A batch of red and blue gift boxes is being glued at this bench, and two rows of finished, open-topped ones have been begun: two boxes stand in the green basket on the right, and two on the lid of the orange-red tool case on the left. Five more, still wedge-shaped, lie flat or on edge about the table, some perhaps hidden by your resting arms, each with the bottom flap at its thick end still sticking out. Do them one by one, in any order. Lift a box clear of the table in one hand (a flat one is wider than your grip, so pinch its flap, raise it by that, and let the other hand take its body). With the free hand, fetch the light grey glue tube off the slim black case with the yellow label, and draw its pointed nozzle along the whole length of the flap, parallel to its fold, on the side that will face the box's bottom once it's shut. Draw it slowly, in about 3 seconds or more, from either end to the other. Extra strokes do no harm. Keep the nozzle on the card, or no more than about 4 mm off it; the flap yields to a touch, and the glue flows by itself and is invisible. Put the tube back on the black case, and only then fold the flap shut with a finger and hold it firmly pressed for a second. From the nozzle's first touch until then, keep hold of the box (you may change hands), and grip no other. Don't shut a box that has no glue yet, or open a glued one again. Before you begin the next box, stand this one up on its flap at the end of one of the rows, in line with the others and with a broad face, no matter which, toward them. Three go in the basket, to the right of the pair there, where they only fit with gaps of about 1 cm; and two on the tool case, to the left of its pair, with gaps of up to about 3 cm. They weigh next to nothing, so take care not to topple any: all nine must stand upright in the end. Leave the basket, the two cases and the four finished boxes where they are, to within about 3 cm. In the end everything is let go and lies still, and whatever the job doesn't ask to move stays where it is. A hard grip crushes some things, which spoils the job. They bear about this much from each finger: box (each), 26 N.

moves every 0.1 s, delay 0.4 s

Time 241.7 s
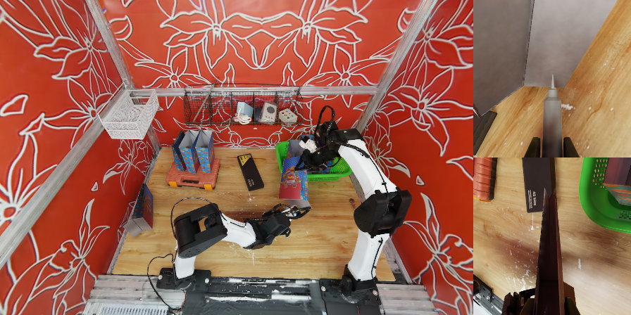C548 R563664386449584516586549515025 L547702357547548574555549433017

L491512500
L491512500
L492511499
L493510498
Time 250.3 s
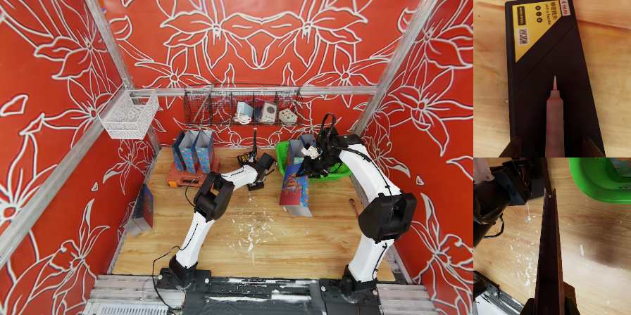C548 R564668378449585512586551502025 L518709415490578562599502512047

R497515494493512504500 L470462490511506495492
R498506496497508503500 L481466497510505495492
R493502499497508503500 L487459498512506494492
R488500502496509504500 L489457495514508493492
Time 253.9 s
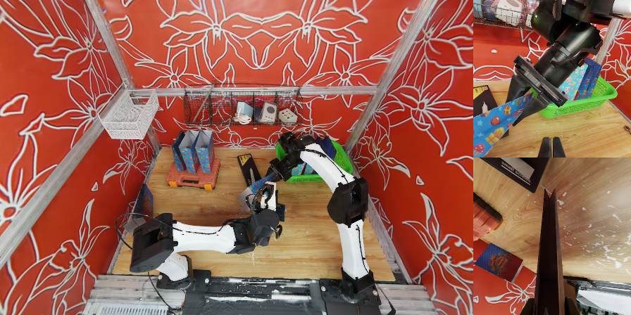C548 R530679382440579490560536429025 L537659352540509591591482462000

L479514490503498495500
L482510492502498495500
L487506493502499495500
L489505494502500496500
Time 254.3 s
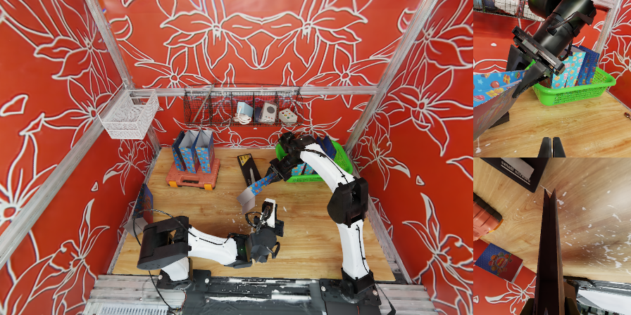C548 R530679382440579490560536429025 L533670345539507592591484462000

L490505495501500497500
L490505496
L492504496
L492505496
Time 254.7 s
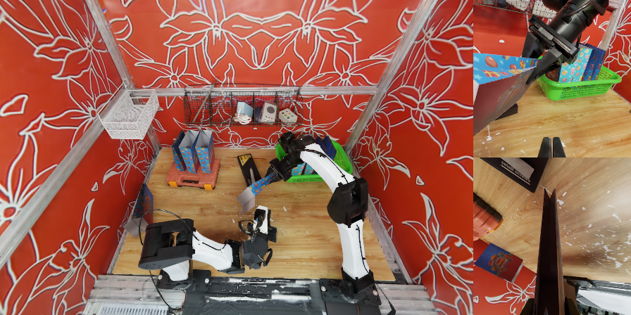C548 R530679382440579490560536429025 L529673344538505592591483463000

L492505496
L493505496
L494503497
L496502497
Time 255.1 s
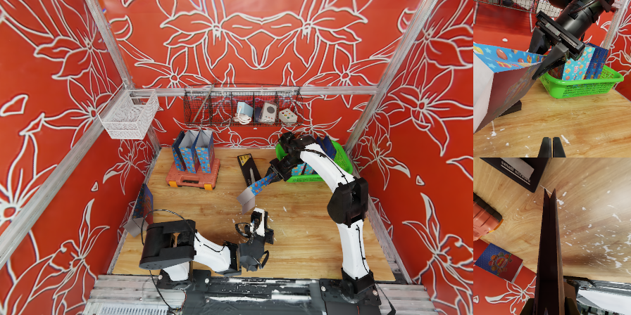C548 R530679382440579490560536429025 L526676343537504593592482464000

L497501498
L498501498
L498501498
L498501498
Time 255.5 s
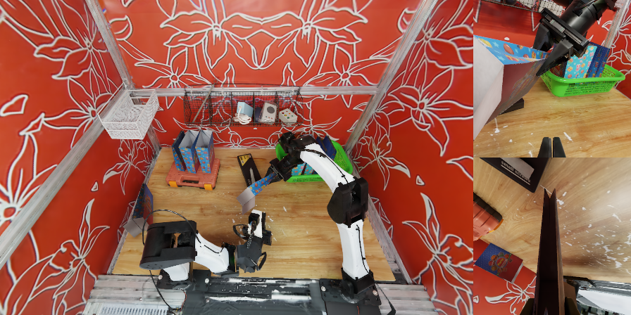C548 R530679382440579490560536429025 L525677342537504593592482464000

L498501498
L499500498
hold
hold
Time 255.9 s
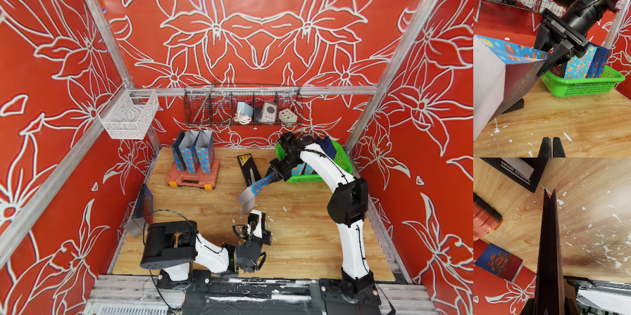C548 R530679382440579490560536429025 L525677342537504593591481464000

hold
hold
hold
L498499502
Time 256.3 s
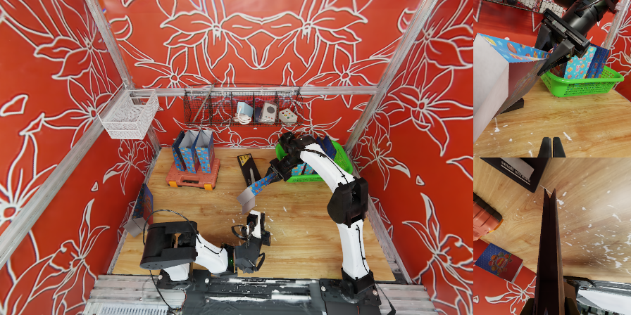C548 R530679382440579490560536429025 L524677342538503593591480464000

L496497505499501501500
L491494511499503502500
L489489515498504501500
L485489517498504502500
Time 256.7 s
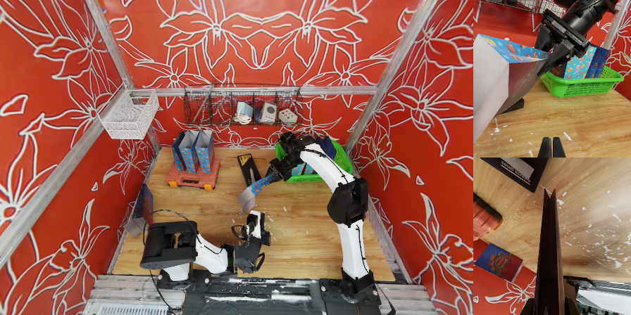C548 R530679382440579490560536429025 L524677342538503593591481464000

L486492514497505503500
L485496510497504504500
L484498507498503504500
L483498508498502503500
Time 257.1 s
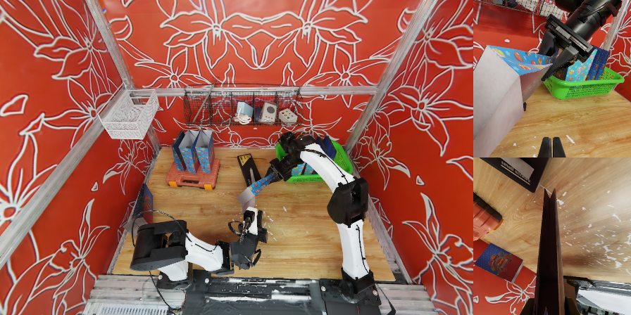C548 R530679382440579490560536429025 L521674345539503592590481462000

L482497511498501503500
L483495515
L484495516
L489499516498504503500
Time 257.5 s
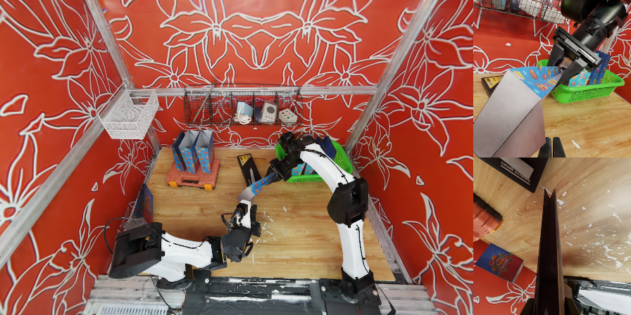C548 R530679382440579490560536428025 L516671348542505591589481460000

L493499516497506503500
L499501513495512504500
L503501509493517504500
L507498506492521503500
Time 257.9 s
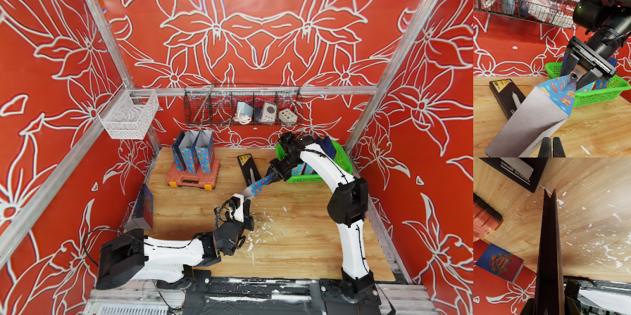C548 R530679382440579490559536428025 L510668352541505591590481460000

L510495503491524502500
L512494500492521501500
L512495498494518501500
L512495496496513500500
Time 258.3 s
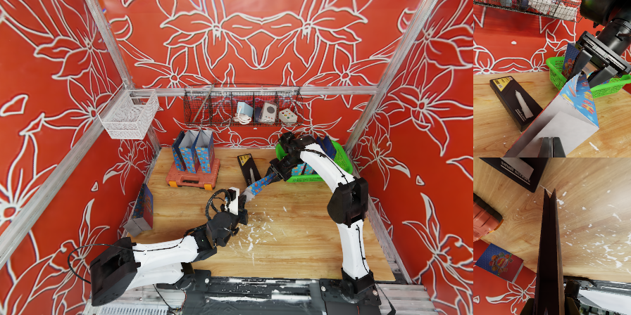C548 R530679382440579490560536428025 L507669358547511587588482455000

L508492499498508499500
L506489502500504498500
L504487505
L504487507502500498500
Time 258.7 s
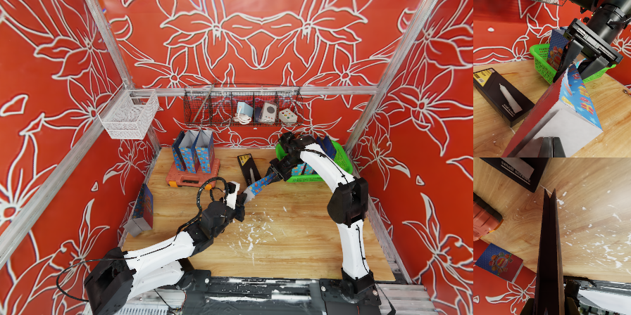C548 R530679382440579490560536429025 L508670359561519577579480443000

L504486510502500497500
L507485512503500497500
R498499499 L509485514503499496500
R497498497 L509484514503499496500
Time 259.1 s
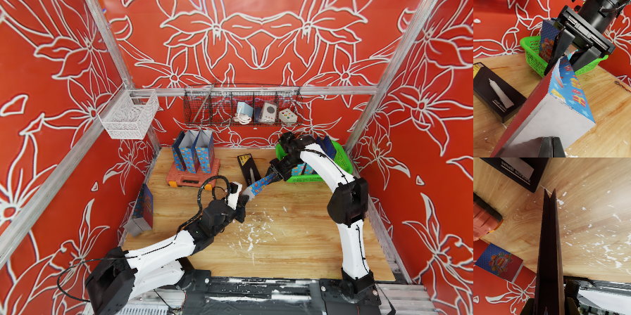C548 R531679382440579490560536429025 L510672358564522573576479439000

R494498495498499502500 L508482513504499495500
R491497493497498502500 L506480510504500495500
R490497491497498503500 L505478508504500495500
R489496491496498503500 L504476507505500494500
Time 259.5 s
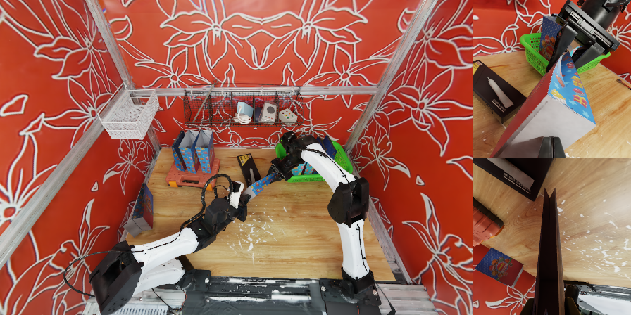C548 R533680384442581492560536428025 L512674360564524573577480439000

R490497490496498503500 L504476507505500494500
R490497491497498503500 L505476507505500494500
R490498491497498503500 L505476507505500494500
R490498491497498503500 L505476507505500494500
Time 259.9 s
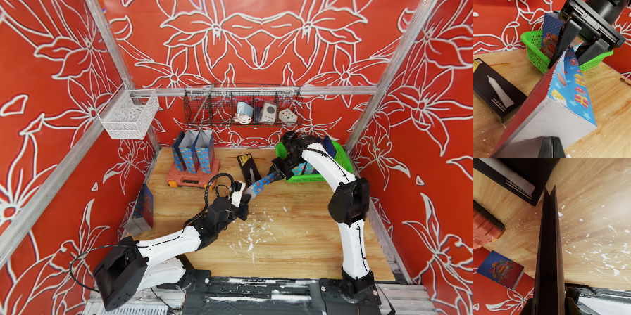C548 R534680385442581494559537428025 L512675361563525573577480440000

R490498491496498503500 L505475506505500494500
R490498491496498503500 L505475506505501494500
R490498491496498503500 L505474506505501494500
R490498491496498503500 L505475506505501494500
